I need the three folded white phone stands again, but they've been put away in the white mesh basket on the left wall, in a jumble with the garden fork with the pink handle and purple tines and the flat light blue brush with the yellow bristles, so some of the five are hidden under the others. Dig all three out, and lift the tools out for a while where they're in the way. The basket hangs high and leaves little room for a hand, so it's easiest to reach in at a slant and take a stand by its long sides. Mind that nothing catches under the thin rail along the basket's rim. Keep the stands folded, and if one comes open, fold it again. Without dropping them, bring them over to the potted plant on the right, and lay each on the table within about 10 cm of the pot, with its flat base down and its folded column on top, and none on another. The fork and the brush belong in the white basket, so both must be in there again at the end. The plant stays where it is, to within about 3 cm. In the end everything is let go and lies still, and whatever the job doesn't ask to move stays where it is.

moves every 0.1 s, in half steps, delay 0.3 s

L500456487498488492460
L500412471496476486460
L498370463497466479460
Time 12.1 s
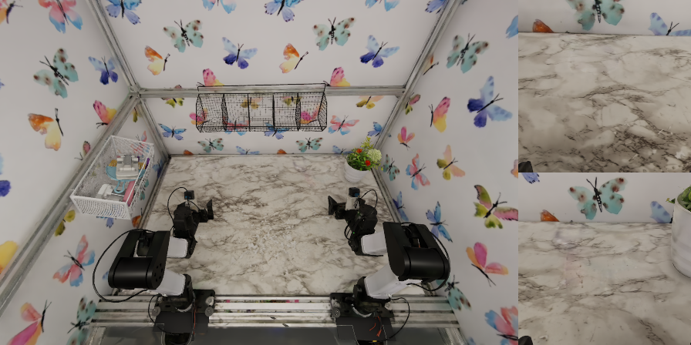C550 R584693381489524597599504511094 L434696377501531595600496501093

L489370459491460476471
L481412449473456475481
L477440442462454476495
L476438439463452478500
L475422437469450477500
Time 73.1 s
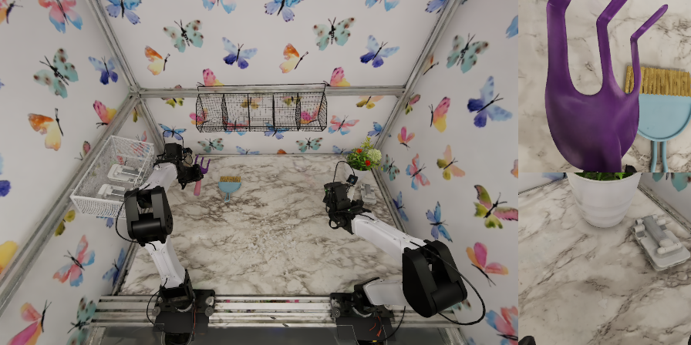C550 R586685375545553572585499448090 L431693408527582551595469501017

L494554511
L495556509
L496562502496500495490
L497566493491500495490
L498562490491500495490
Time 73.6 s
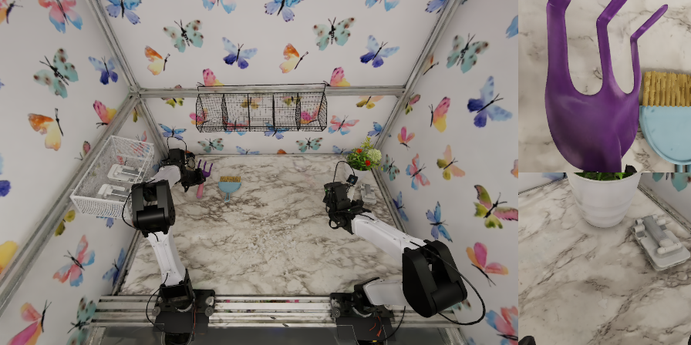C550 R586685375545553572585499448090 L430704413529581551594467499017

L498556490491500495490
L496554491492498497490
L495556489492498497490
L496558486491498495490
L496554486489498496490
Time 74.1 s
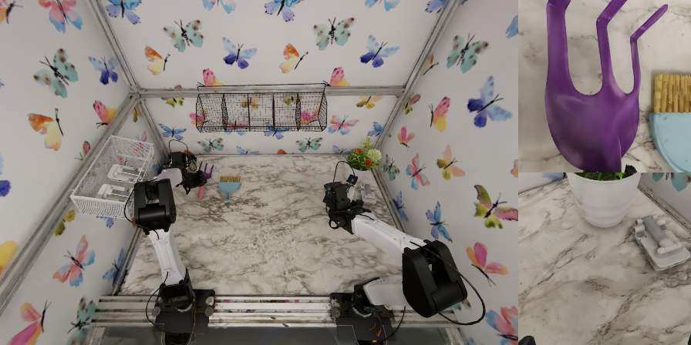C550 R586685375545553572585499448090 L430708413530581551594466498017

L497548488489498496490
L497540488489498496490
L496538486491498495490
L496536486491498495490
L496536486489498496490
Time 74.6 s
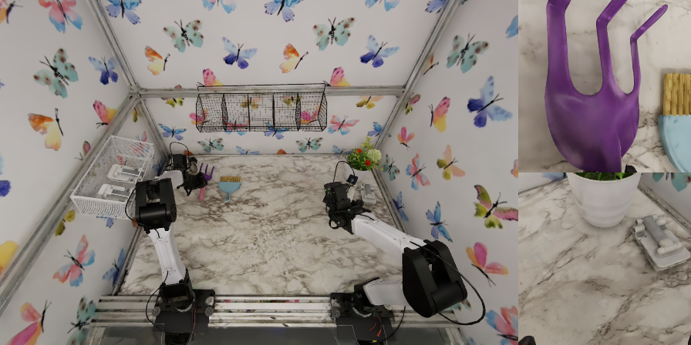C550 R586685375545553572585499448090 L430712414530581551594466498017

L496534486490498498490
L497524488492498497490
L500510491
hold
hold
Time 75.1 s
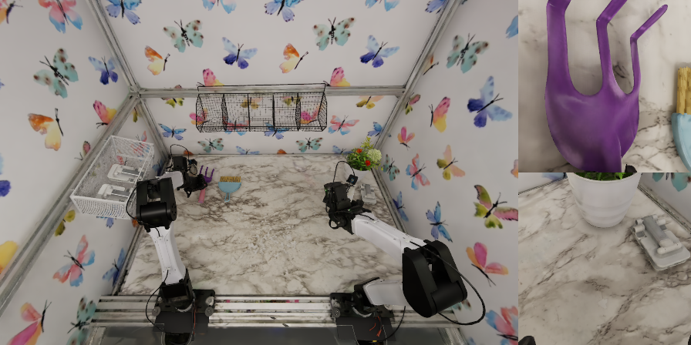C550 R586685375545553572585499448090 L430716412530582548594465500017

hold
L501500497500500500531
L501500497500500500531
L501500497500500500524
hold
hold
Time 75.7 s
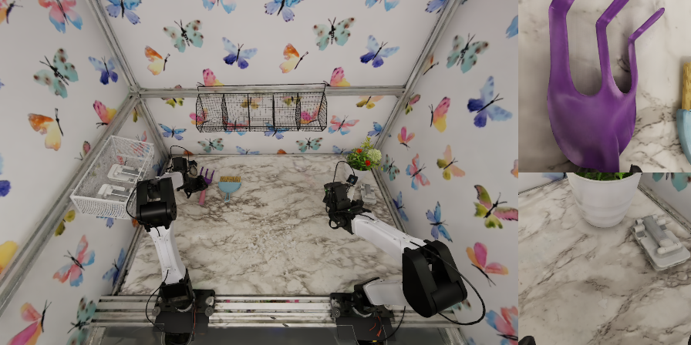C550 R586685375545553572585499448090 L430717412531582548594465500046

hold
L497486499
L496476495
L493450490
L491424485
L488398484
L488380488505500502500
L494368478511490508500
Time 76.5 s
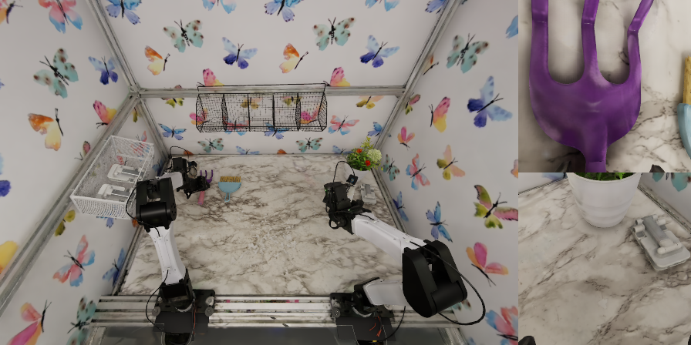C550 R586685375545553572585499448090 L430716410531583546593464501046

L502366462511480515500
L509366438512468516531
L511370429510460517531
L511378424509454514515
L505384425508452512500
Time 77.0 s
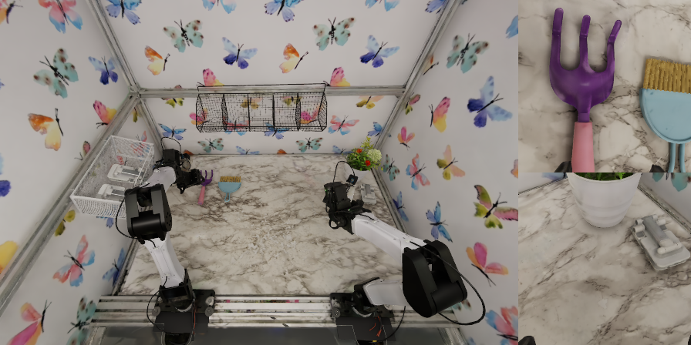C550 R586685375545553572585499448090 L428693404524582553594467507062

L497388422507448510500
L495390418504448509500
L491390414504444509500
L487384416507442510500
L482374415509440509500
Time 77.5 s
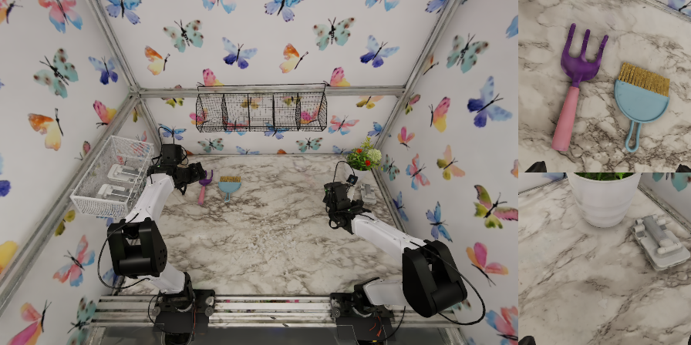C550 R586685375545553572585499448090 L432671391508578562592471525077

L477372414511438508500
L469376411511436508500
L464384404509434509500
L457392403509434509500
L450398402509434509500
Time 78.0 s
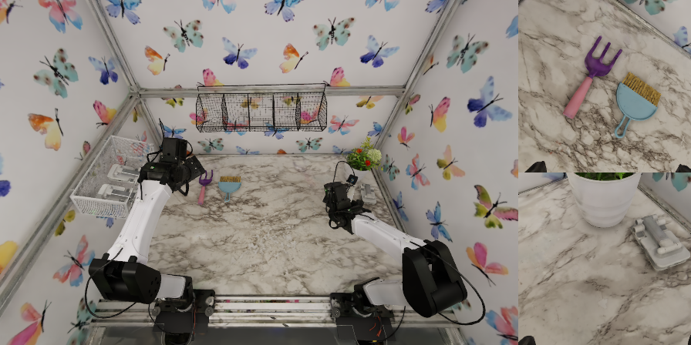C550 R586685375545553572585499448090 L434648376487575565582470549077

L437420413508432512500
L430440422506434513500
L417464435504438514500
L407470442506442513500
L405476452506450513500
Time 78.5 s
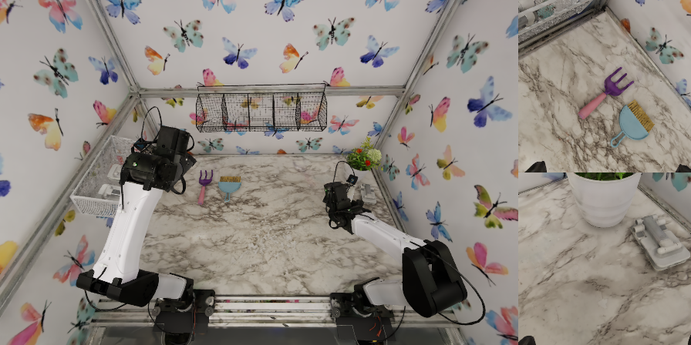C550 R586685375545554572585499448090 L431627362465569564561465571077

L411474460507458510500
L427474468507468510500
L452474474507480510500
L460474477507484510500
L461474478507486510500
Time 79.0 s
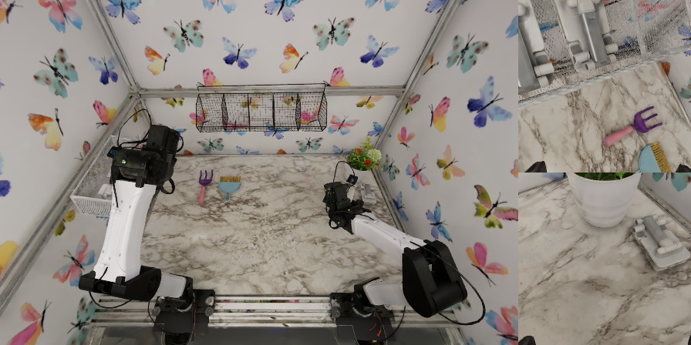C550 R586685375545554572585499448090 L415625354445568549535465587077

L459476477507486510500
L464476479506488508500
L470478483504490509500
L472480487502492510500
L473480489502492510500
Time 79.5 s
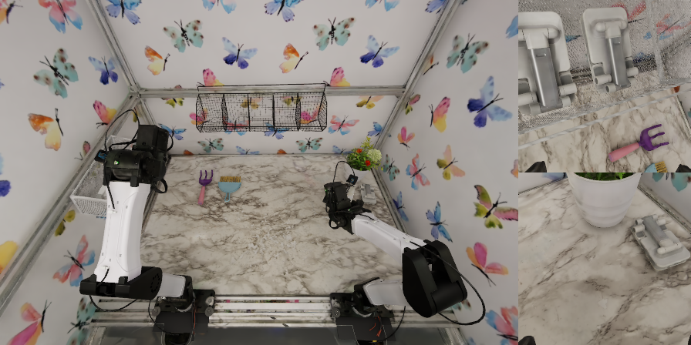C550 R586685375545554572585499448090 L410624352442567546529464589077

L473480489504492509500
L481480491504494509500
L486480493504498509500
L490482493502498510500
L490482493502498508500
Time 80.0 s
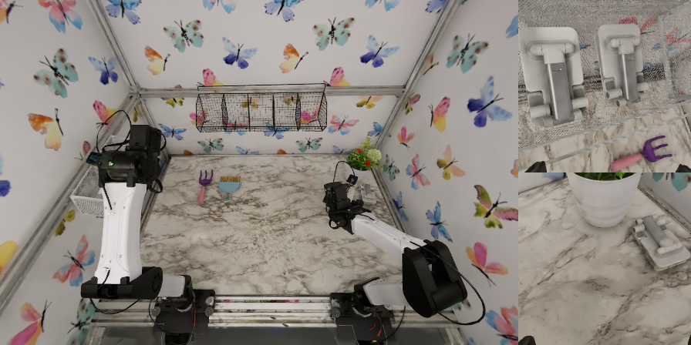C550 R586685375545554572585499448090 L406624351439567543524464590077

L489482492502498508500
L489482492502498508500
L490484493502498508500
L492486493503498507500
L495490494
L496492497
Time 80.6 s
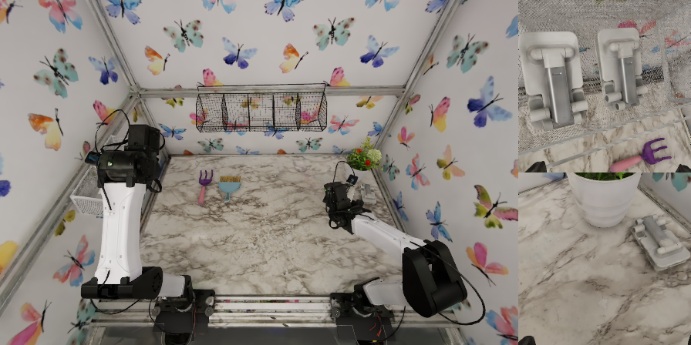C550 R586685375545554572585499448090 L406623351438566543524464590077

L499496498
hold
hold
hold
hold
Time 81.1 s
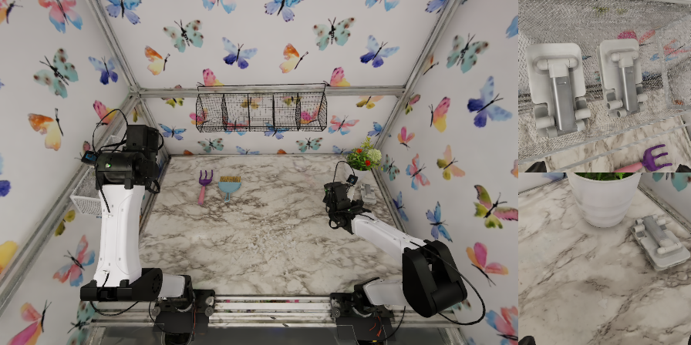C550 R586685375545554572585499448090 L404621350436563543525464590077

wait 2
L478514506491492504500
L454524510482484508500
L433534514473476513500
L428542521467474515500
L430544520465472514500
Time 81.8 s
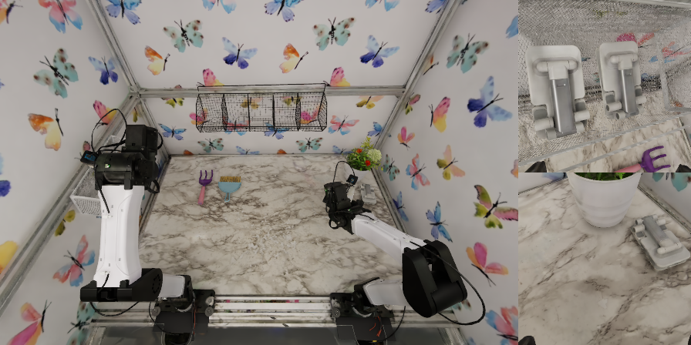C550 R586685375545554572585499448090 L403621349434563542523464590077

L428542512466472512500
L428542503465472510500
L429540496466472507500
L438538485469478504500
L449538482472482502500
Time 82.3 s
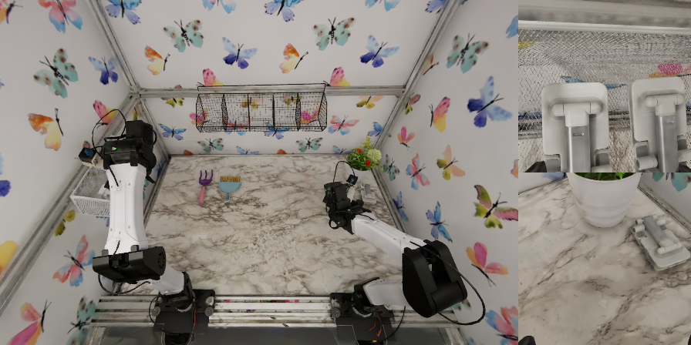C550 R586685375545554572585499448090 L388630353424563514506485599077

L466528480478488499500
L475532485482496500500
L479538488484500499500
L480538490487500500500
L485520492
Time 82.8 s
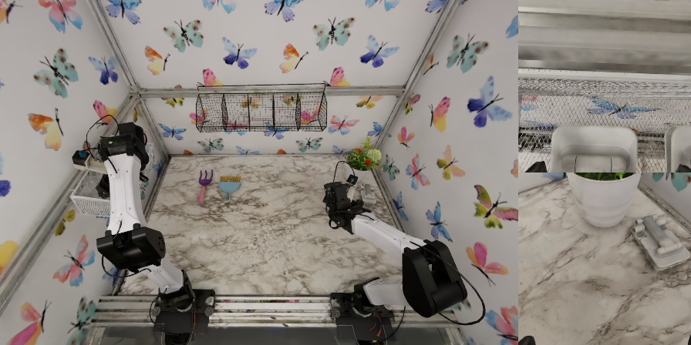C550 R586685375545554572585499448090 L378635351422563497494497600077

L489508494501502502500
L491508495504504503500
L491512495
L492514497503504501500
L491514500504506500500
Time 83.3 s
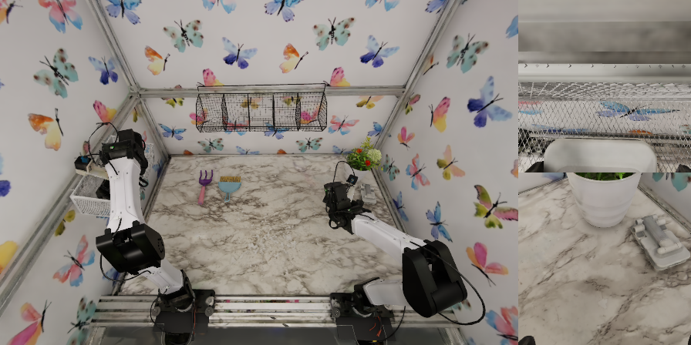C550 R586685375545554572585499448090 L375641350423563494495503600077

L494512501
L496506502
L502504504
L501508502
L502508499
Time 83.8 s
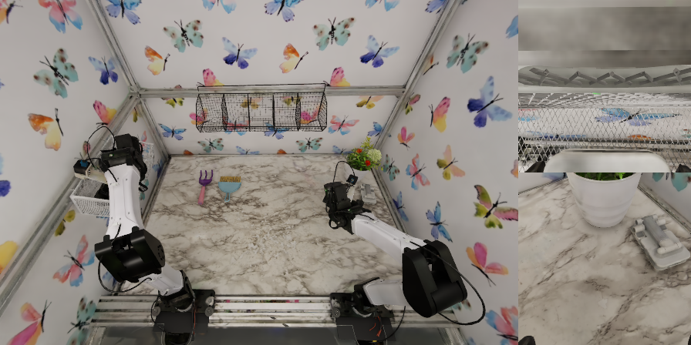C550 R586685375545554572585499448090 L374643350421561497497501600077

L504508498
L504506498
L504504498
L503504496
L501502497
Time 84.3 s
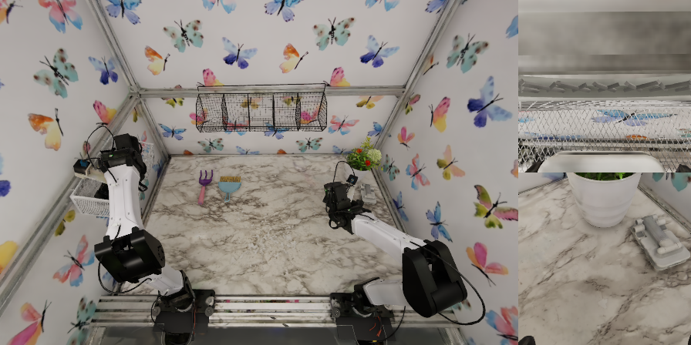C550 R586685375545554572585499448090 L373643350421562499498500600077

hold
hold
hold
L501500497498498501460
L501500497498498501460
L500500500498500501460
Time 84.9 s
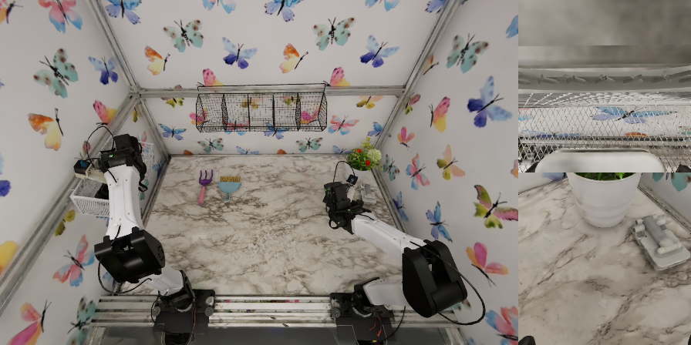C550 R586685375545554572585499448090 L374644350422562499498500600077

L500500500498500501460
L500500500498500501460
L498490501501498502490
L498478501502498504490
L497462504503500505490
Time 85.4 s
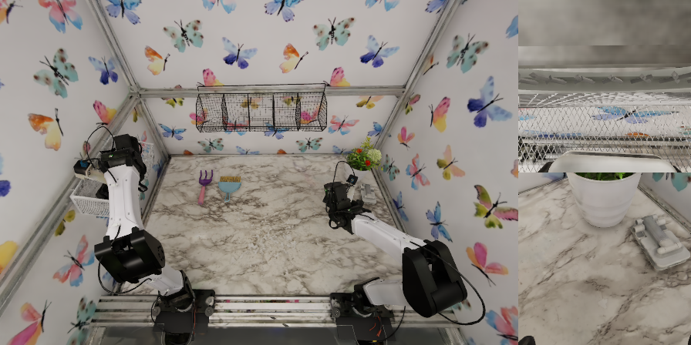C550 R586685375545554572585499448090 L374644350422563498498500600063

L494450511508500507490
L497438512512500507490
L501434511516502506490
L509428505522506499490
L515424499526510494490
L523426498523522487490
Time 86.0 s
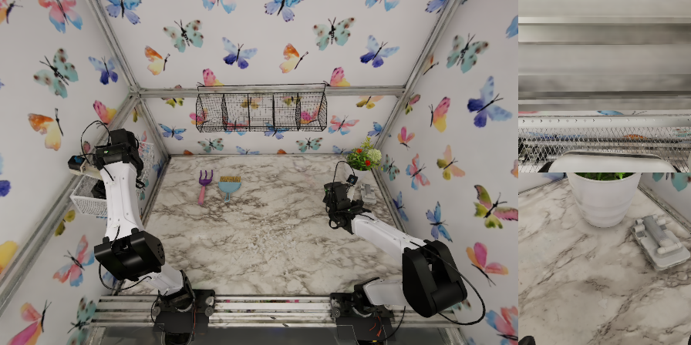C550 R586685375545554572585499448090 L374636350421561501498497600063

L531432496517536485490
L538442496507548488490
L545448497501556493490
L536460501501544497490
L520472506503528501490
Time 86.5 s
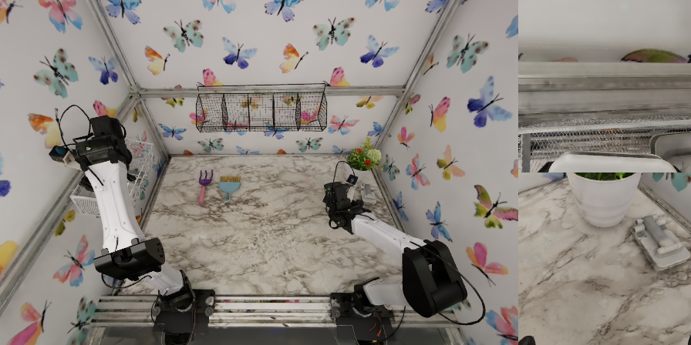C550 R586685375545554572585499448090 L377623348426565516507485599063

L508482512504516503490
L500486513505508502490
L498484514508506503490
L498482514509504505490
L495482513509502505490
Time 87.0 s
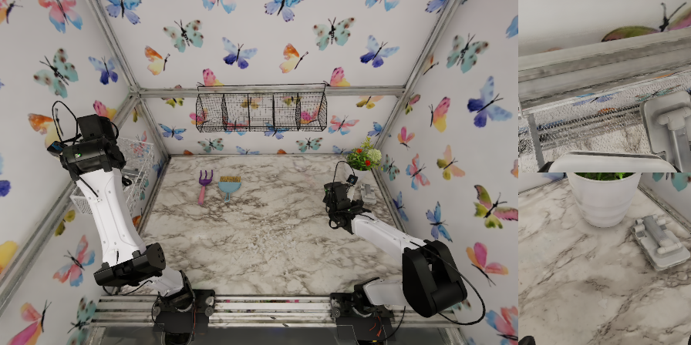C550 R586685375545554572585499448090 L383620347433569527526487596063

L494484511509502505490
L496488511508500503490
L497494508
L497496504
hold
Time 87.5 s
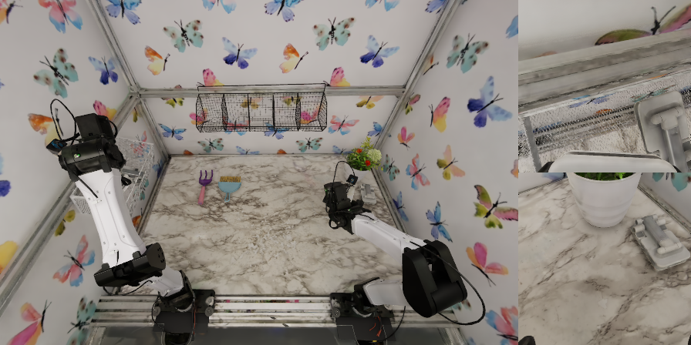C550 R586685375545554572585499448090 L383618348432567530528486595063

hold
hold
L498504501
L498504501
hold
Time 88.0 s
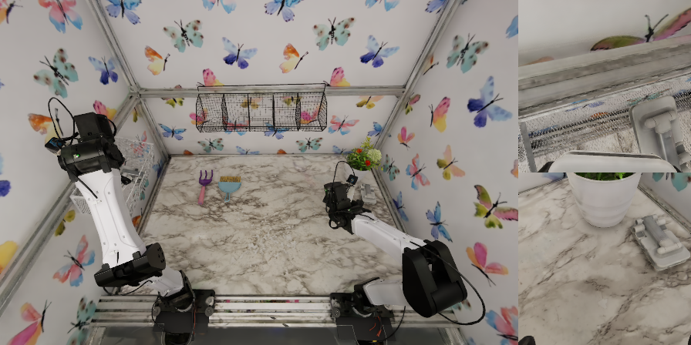C550 R586685375545554572585499448090 L383617348432566531528484595063

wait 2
L529504506499508498490
L556508511499514498490
L580510515499518498490
L589512507497518499490
L586508495499514503490
L581510489497512504490
L578512488498512505490
L573514490499510507490
L571518491499510507490
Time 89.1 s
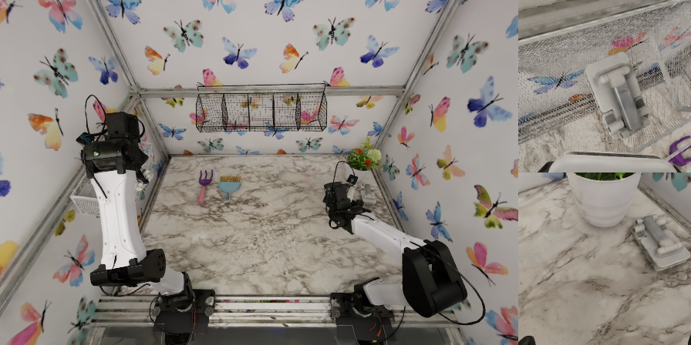C550 R586685375545554572585499448090 L399619355439567543543482589063

L569516492499510507490
L565520494497512508490
L563522497495512509490
L557532500492510511490
L555536505490510511490
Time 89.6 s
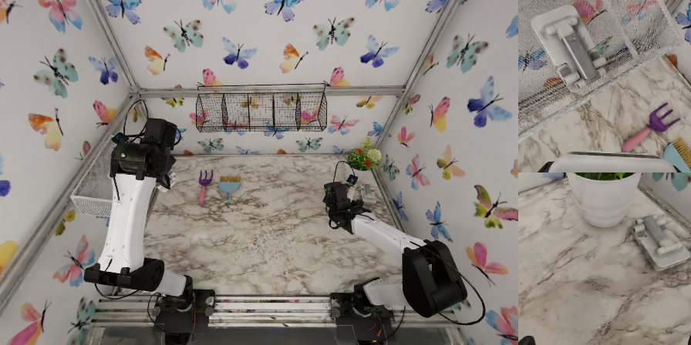C550 R586685375545554572585499448090 L419623359447566553557482580063

L551548509485508511490
L550556516485508509490
L549560519485508509490
L548558522488508508490
L549558524490508507490
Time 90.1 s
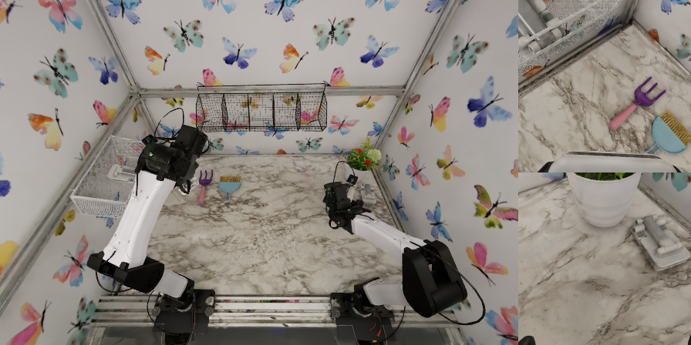C550 R586685375545554572585499448090 L432629362452568555565486574063

L549560524490510507490
L551562525489512505490
L551564525489514505490
L554564526490514502490
L554566526490516502490
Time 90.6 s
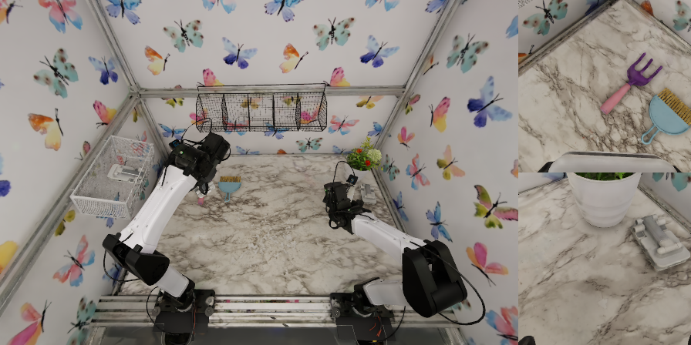C550 R586685375545554572585499448090 L443641368454571553571493570063

L556568525490518502490
L556570525491520504490
L556570525491522504490
L556568525491524504490
L557568526491524504490
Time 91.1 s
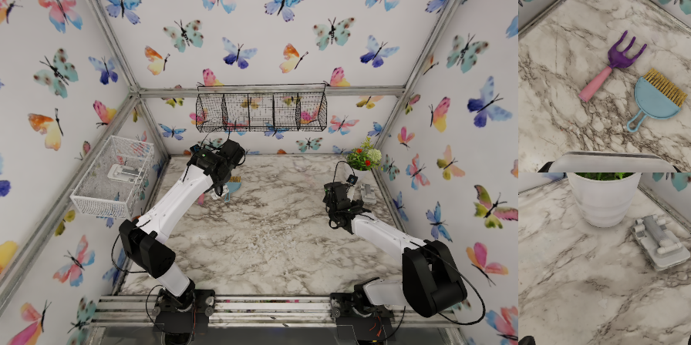C550 R586685375545554572585499448090 L454655375460574554577495564063

L557568526491526504490
L557570526491526504490
L556572525493526503490
L558572524493526503490
L558572524493526503490
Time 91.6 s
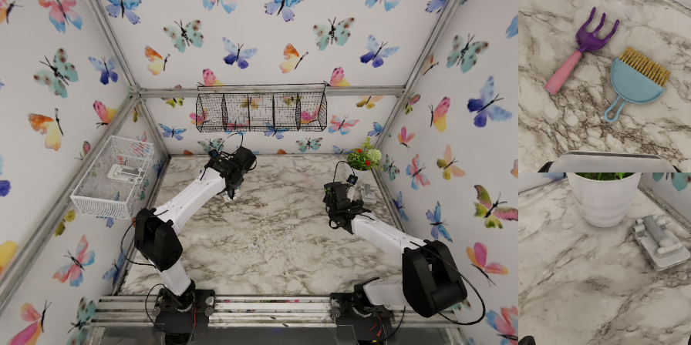C550 R586685375545554572585499448090 L464666381467576556584497555063

L558570526493526503490
L558572524493524503490
L558572524493524503490
L559572521493526503490
L559572521491526504490
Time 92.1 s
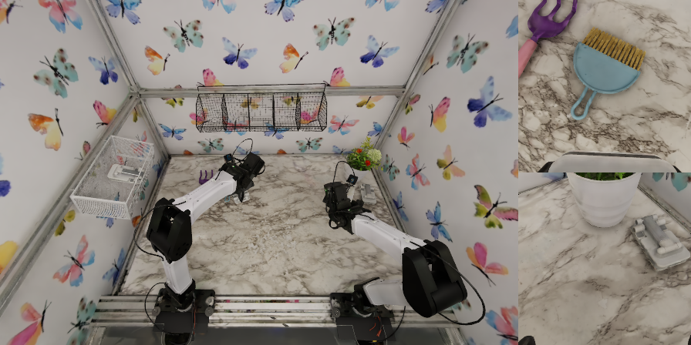C550 R586685375545554572585499448090 L475681388475578558591497542063

L559572521491526504490
L559572521493526503490
L560566525495526503490
L564556528496526500490
L565550529497524499490
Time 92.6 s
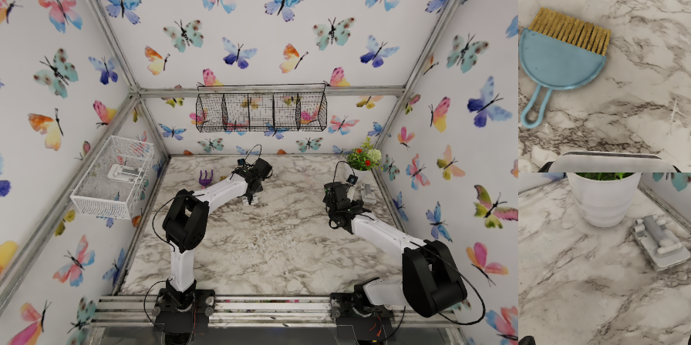C550 R586685375545554572585499448090 L484694393481580557595500532063

L550532521500520500490
L536534510500514500490
L523534502499512503490
L520540500499510503490
L515544495497508504490
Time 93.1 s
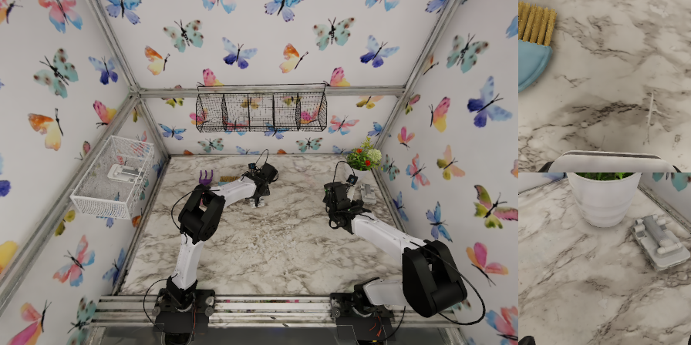C550 R586685375545554572585499448090 L493707399488582556598500521063

L511542490495506504490
L507540486495506504490
L504538485495506504490
L503536483494506507490
L503536483494506507490
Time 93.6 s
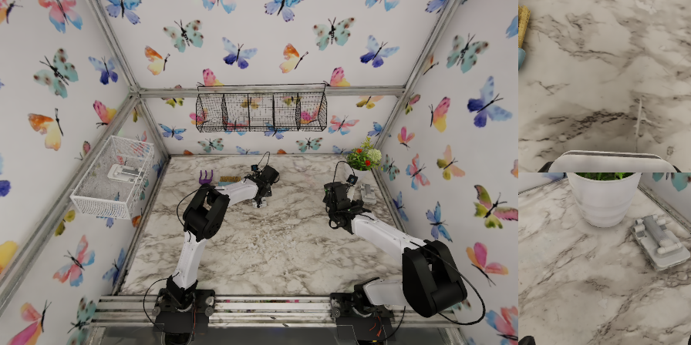C550 R586685375545554572585499448090 L495711401491581558598498519063

L503536483494506507490
L500534482494504507490
L500528482494504507490
L500524482494504507490
L500520482494504505490
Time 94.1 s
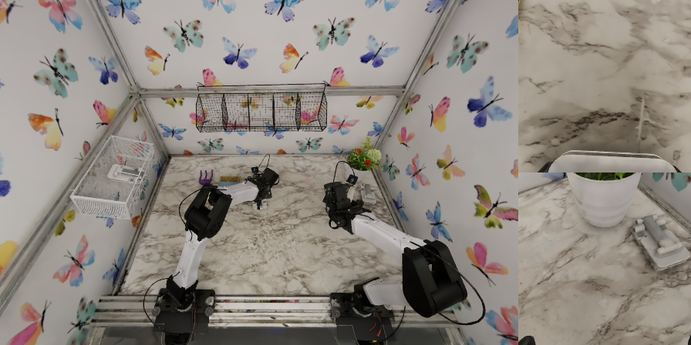C550 R586685375545554572585499448090 L495715401491581558598498518063

L500520482494504505490
L500520482494504507490
L500520480494504507490
L499518483494504507490
L499512487495502504490
L497506495
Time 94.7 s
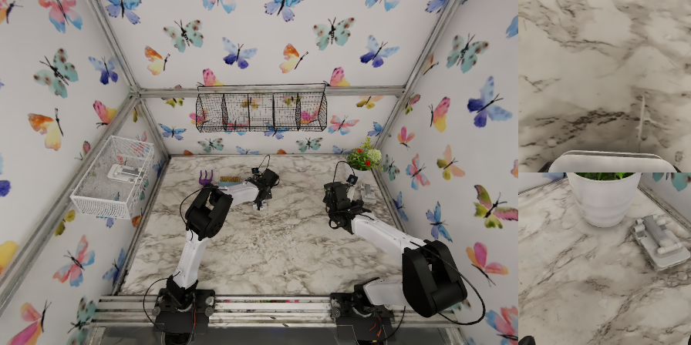C550 R586685375545554572585499448090 L496716401491581558598498518063

L496506495
L496504495
L496504495
L496504495
L496504495
L496506495
L497504495
L496504495
L496504495
L496504495499500503527
L496504495499500503527
L496504497499500503523
hold
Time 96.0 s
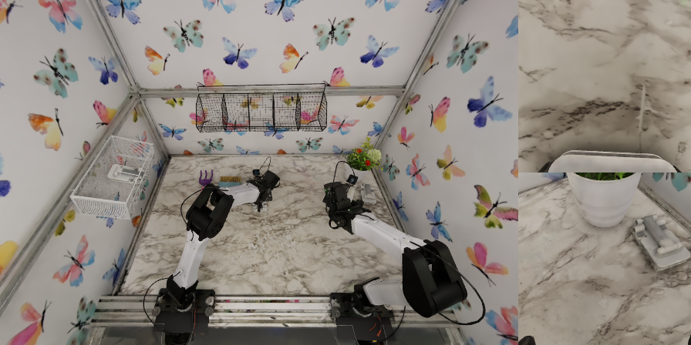C550 R586685375545554572585499448090 L496717400491582557599499517065

L503496505
L503496505
R480506500498494501500 L504486503
R458510500498490501500 L504474500
R442514499498486501500 L505448491
R437518498498486501500 L507422486
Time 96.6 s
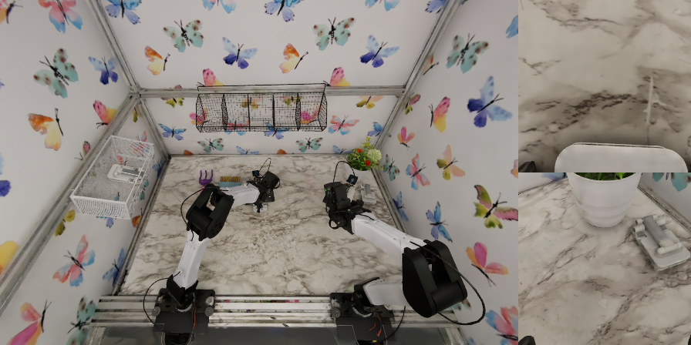C550 R585685375545554572585499448090 L495718399490582556599501516089

R442516499498488501500 L506394480
R442514499500490500500 L508370483506498493500
R450508501503492501500 L490360489511490490500
R457502502503494501500 L473364489515484489500
R462498504505496502500 L456374485514478491500
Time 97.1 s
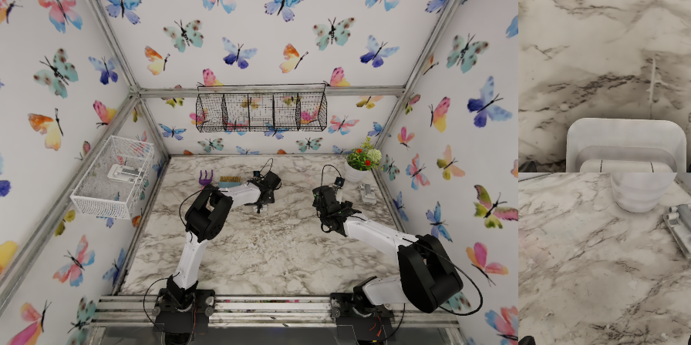C550 R572689374535556575591497459090 L495713394487584553599506515089

R475492507505498502500 L464406490512480492500
R472490511506498504500 L459414488512478492500
R470490512508498503500 L448412489514476493500
R459492511506494504500 L439398487516472492500
R468490511506496504500 L447408492515476491500
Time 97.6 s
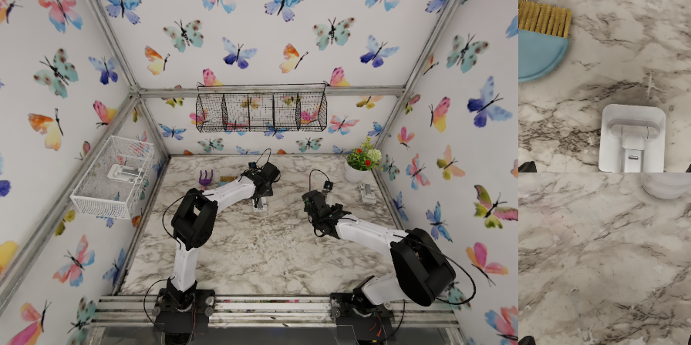C550 R565692373531557576594495465090 L491697392485582556598504521089

R468488513506498504500 L442412490514474493500
R464488513506496504500 L439416487513472494500
R457492511506494504500 L432408483514470493500
R469492510506496504500 L446412488515476491500
R469492510506498504500 L445402491518474492500
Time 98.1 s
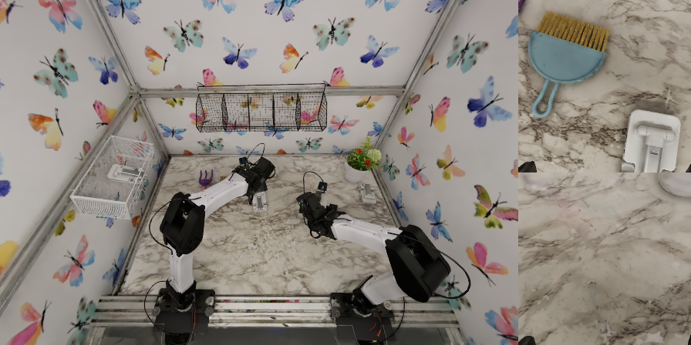C550 R559693373527558577595496470090 L483686389479579557595502531089

R463490511506496504500 L442398490518472492500
R454494510506494504500 L433394485518470492500
R468492511506496504500 L445410486516476492500
R468490511506498504500 L441408483516474492500
R466490512506496504500 L439406482517474494500
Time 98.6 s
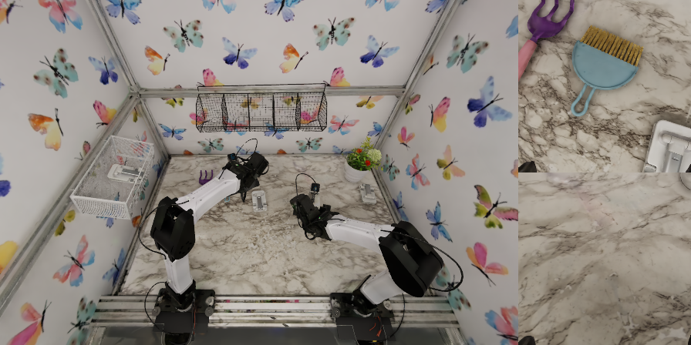C550 R552694373522558578597495476090 L474676386472577557590501543089

R454492510506494504500 L431398479517470494500
R467494509505496502500 L441412481517476494500
R467494509504496503500 L439410478517474494500
R463492511504496505500 L435410475515474495500
R456494510504494505500 L426402475515470495500
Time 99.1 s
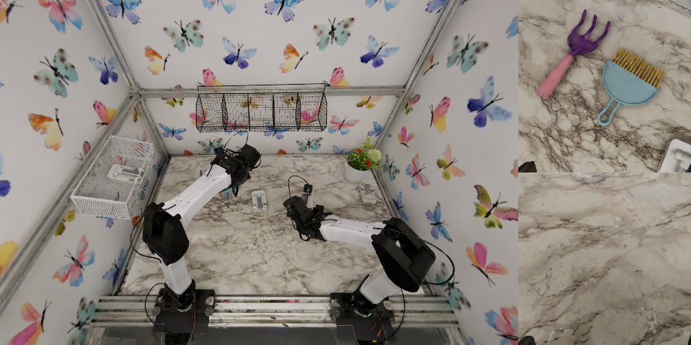C550 R546696372518558579598496481090 L465664384464575556584499555089

R465494510504496505500 L438416476515476495500
R464496508504496505500 L435418471515476495500
R460496510504494505500 L432418468514476496500
R451496510504492505500 L423406468518472496500
R462494509504494505500 L436420472516476497500
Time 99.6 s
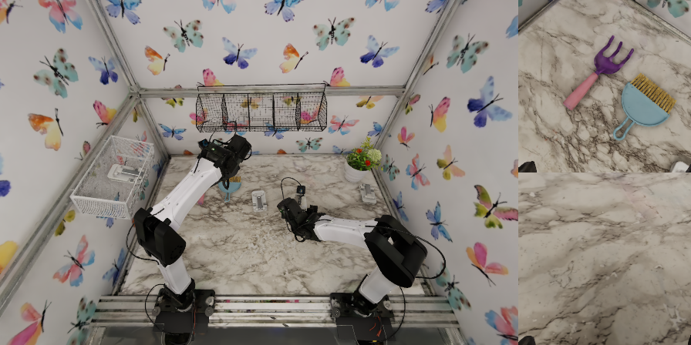C550 R540697372515558580599495485090 L456653381458572554576496565089

R460494510503494505500 L435424469516478497500
R458496509502492504500 L431422466516478497500
R449498509502490504500 L419412465519474498500
R459500506502492504500 L436424466519478498500
R454502506502490504500 L432428463519478498500
